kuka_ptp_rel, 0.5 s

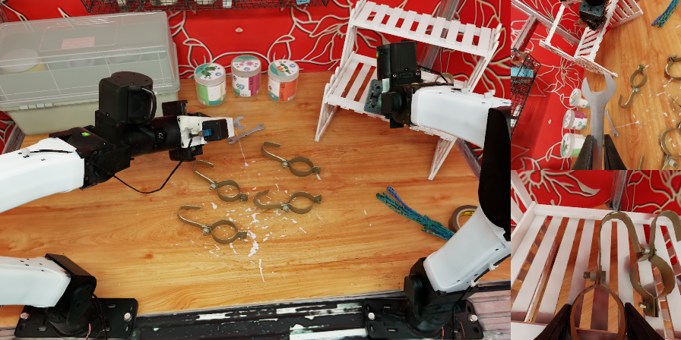R joints 11 85 55 -10 25 18, 419 -305 165, 76 -30 -58, -35 -94 2, 50. L joints -33 62 38 3 18 64, 277 63 219, 58 -74 -34, -62 -12 -78, 10. Camera -254 -4 708, 65 -1 -76, 0 -100 1

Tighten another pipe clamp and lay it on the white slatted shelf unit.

R: PTP_REL {A1 -1.64, A2 5.16, A3 1.50, A4 4.92, A5 0.01, A6 -0.61}
R: GRIP(7.4)
L: GRIP(0.0)
